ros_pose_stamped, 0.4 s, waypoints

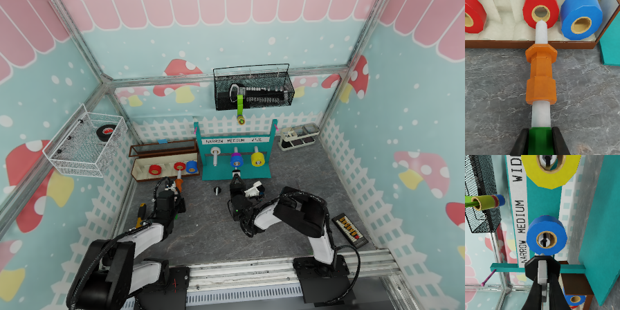R 353 -5 153, 100 -1 0, 0 -2 -100, 7. L 316 282 57, 78 4 -63, 6 -100 1, 21. Camera -96 34 852, 64 -3 -77, -7 -100 -1
right_pose: {position: {x: 0.3533, y: -0.0050, z: 0.1531}, orientation: {x: -0.503, y: 0.497, z: -0.507, w: 0.493}}
right_gripper: {position: 0.0071}
left_pose: {position: {x: 0.3161, y: 0.2818, z: 0.0571}, orientation: {x: -0.901, y: -0.028, z: -0.432, w: 0.007}}
left_gripper: {position: 0.0209}

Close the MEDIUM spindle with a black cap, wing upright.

right_pose: {position: {x: 0.3632, y: -0.0076, z: 0.1511}, orientation: {x: -0.489, y: 0.511, z: -0.502, w: 0.498}}
right_gripper: {position: 0.0000}
left_pose: {position: {x: 0.3159, y: 0.2815, z: 0.0577}, orientation: {x: -0.898, y: -0.026, z: -0.439, w: 0.006}}
left_gripper: {position: 0.0000}
